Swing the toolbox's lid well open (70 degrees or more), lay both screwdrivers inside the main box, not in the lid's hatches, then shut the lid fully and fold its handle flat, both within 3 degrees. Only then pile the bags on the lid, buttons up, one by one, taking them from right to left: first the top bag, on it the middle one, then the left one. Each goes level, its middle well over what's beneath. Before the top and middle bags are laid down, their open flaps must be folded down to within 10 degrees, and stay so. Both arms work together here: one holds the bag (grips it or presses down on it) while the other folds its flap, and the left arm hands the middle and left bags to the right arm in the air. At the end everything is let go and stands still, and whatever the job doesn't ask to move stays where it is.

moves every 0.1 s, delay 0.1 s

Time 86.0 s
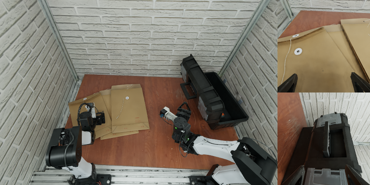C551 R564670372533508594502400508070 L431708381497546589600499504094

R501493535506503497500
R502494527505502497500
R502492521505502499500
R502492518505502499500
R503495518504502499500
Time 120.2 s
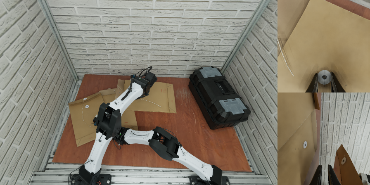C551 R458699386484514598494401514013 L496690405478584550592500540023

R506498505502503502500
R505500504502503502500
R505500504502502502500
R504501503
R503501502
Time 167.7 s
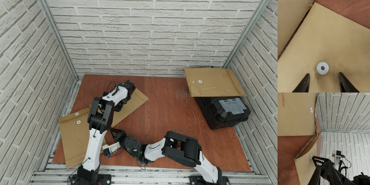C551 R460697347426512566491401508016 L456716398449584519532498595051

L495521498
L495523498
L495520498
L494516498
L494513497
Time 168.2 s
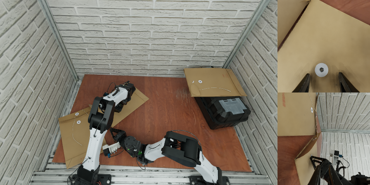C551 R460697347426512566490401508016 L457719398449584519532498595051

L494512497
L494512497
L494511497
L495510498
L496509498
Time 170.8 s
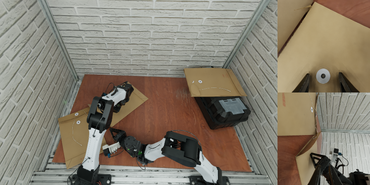C551 R460697347426512566490401508016 L453719399446582520532498595051

L501508496498498497460
L501508496498499497460
L502508496498499497467
L503508496498499497478
L502508496498499497478
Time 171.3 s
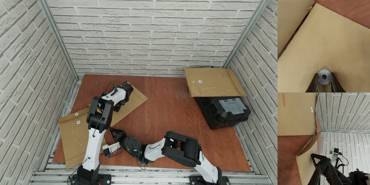C551 R460697347426512566490401508016 L452719399446582520532498595023

L503508496498499497478
L502508496498499497490
L503508496498499497490
L503508496498499497490
L503508496498499497490
L502508496498499497490
L502508496498499497490
L503508496498499497490
L503508496498499497490
L502502499498499498490
L502497501499500499490
L506494506
L510490510
L512482512499502499490
L513474509
L511464506500503499490
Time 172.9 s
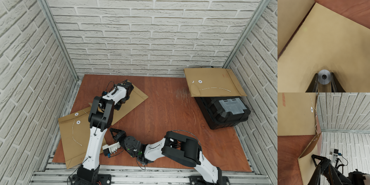C551 R460697347426512566490401508016 L453719402447583518530499595023

L510456504501504500490
L508464501500504501490
L507472499500503502490
L506478498501503501490
L506481499501503501490
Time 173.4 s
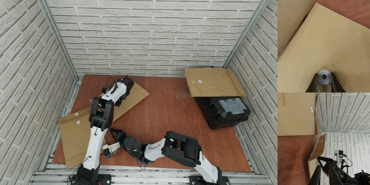C551 R460697347426512566490401508016 L454712403448584518531499595023

L506483500502503501490
L506482500502503501490
L505483502503502501490
L505483503504501501490
L504484504504501500490
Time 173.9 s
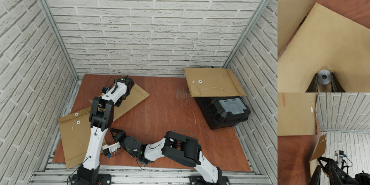C551 R460697347426512566490401508016 L455711402448584517533501595023

L501487503503500501490
L498490502
L498492502
L498496501
L499498501
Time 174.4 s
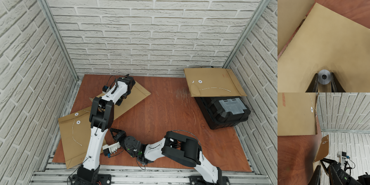C551 R460697347426512566490401508016 L456708403447583519533500594023

hold
hold
hold
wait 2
L495492499500501499490
L491482497500502499490
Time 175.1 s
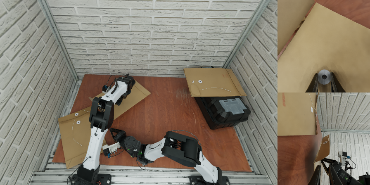C551 R460697347426512566490401508016 L456707403447583519533499594023

L487473496500503499490
L483469494499504500490
R487500502 L477473492497504501490
R474499504500499500500 L473479491496505501490
R477500503 L480491492495504501490
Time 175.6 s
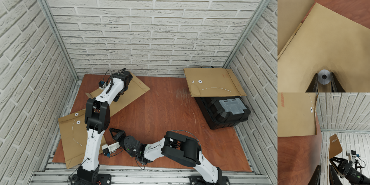C551 R458697348426512566491401508016 L452694403449582525536494593023

R478503500499498499506 L481494493495504501490
R480506498499498497506 L484497495496504501490
R477506499499498498500 L483497494496504500490
R484505497499498498500 L486498496497503500490
R486506495499498498500 L492501499498503499490
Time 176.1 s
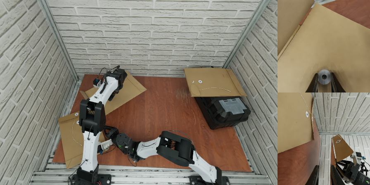C551 R449695351425511566492401507021 L445689401448582524539497592023

R487506495499498498500 L497505500498502499490
R486504495 L499508500498502499490
R487504495 L499508500
R489504495 L499508500
R488504495500498499500 L499506501
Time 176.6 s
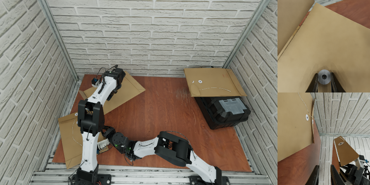C551 R444696351425512565491401508021 L444689400448582524540499592023

R489504495 L500503502
R490503494 L500502501
R493503494
R495503494
R497503494
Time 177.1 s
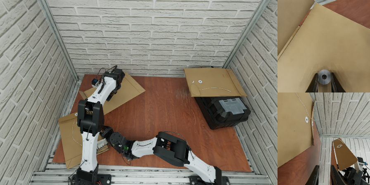C551 R442696351425512565491401507021 L444690400449583524541499591023

R497503494
R497503494
R497503494
R497502495
R498501496
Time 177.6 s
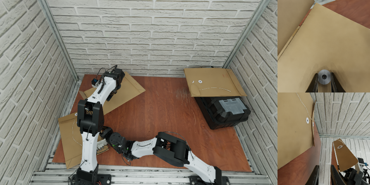C551 R441697351424512564490401508021 L444690400450583524541498591023

hold
hold
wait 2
R491500509500500501508
R482500517500500501508
R475501524500500501509
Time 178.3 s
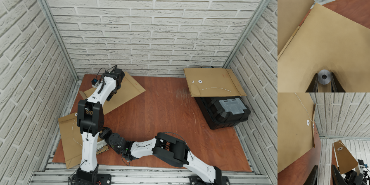C551 R439696350424511564491401507027 L444690400450583524541498591023

R476506528500500499505
R481506529501501498510
R485504527501501498508
R489499519501501499513
R491494513502500501509
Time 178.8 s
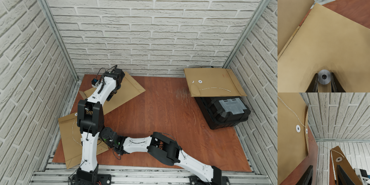C551 R428695358423507563495400505043 L444690400450583524541498591023

R495490510502500501507
R499488510
R505489512501501500500
R509489514
R513488516
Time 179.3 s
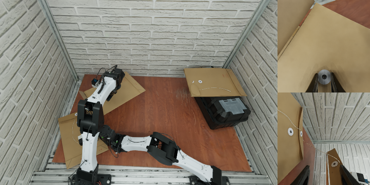C551 R425691359422505562496400503052 L444690400450583524541498591023

R516487517
R518485517
R518476516502501503500
R517465516503501505500
R517460515503501507500
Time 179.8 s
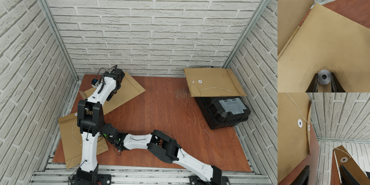C551 R429698363423511563490401505052 L444690400450583524541498591023

R518460516503501507500
R521464517503501507500
R522467519503501507500
R521468520503502507500
R519469519503502507500
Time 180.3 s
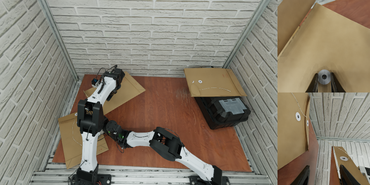C551 R433696366422510561490401505052 L444690401450583525541497591023

R517468518503503507500
R518469520502504507500 L499501498
R519469522502505506500 L499501497
R521470523502505506500 L499501497
R523471526502506506500 L500500497
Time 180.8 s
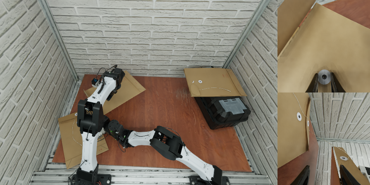C551 R434697366420510559491400504052 L444690401450583525540496591023

R523471527502506506500 L499500498
R522471527502507506500 L499500498
R521471527502508506500 L499501498
R521471527502508506500 L499500498
R521471527502508506500 L500500498
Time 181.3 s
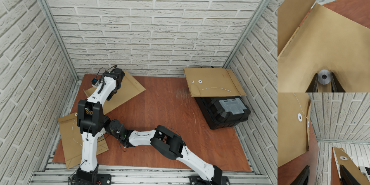C551 R435697365418509557491400504052 L444690401450583525540496591023

R521471527502508506500 L499500498
R519472527502508506500 L499500497
R516476524502508505500 L499500497
R508487511501504503500
R491502485 L502499506
